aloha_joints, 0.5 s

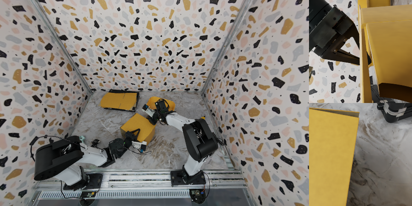R joints 23 100 59 -9 -27 -27, 371 -66 99, 35 63 -69, 87 -48 0, 0. L joints -60 98 22 66 -23 85, 258 -6 121, 80 -57 -16, -13 9 -99, 2. Camera -62 -91 791, 64 -3 -77, -3 -100 2
[-1.040, 1.719, 0.376, 1.158, -0.399, 1.491, 0.02, 0.403, 1.751, 1.035, -0.162, -0.467, -0.475, 0.00]

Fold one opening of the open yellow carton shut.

[-1.039, 1.710, 0.360, 1.171, -0.392, 1.509, 0.00, 0.384, 1.760, 1.053, -0.177, -0.488, -0.490, 0.00]
